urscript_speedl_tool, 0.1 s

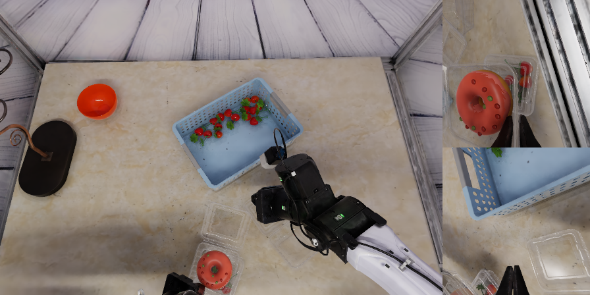R 84 641 131, -48 83 29, 88 43 22, 0. L -44 669 -60, 45 86 23, -26 37 -89, 6. Camera 761, 0 93 37, 100 0 0

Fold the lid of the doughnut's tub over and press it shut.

speedl(in_tool([0.000, 0.000, 0.000, 0.00, 0.00, 0.00]), a=5) # right
rq_move(255) # right
speedl(in_tool([-0.002, 0.014, 0.027, -0.05, 0.04, 0.16]), a=5) # left
rq_move(242) # left
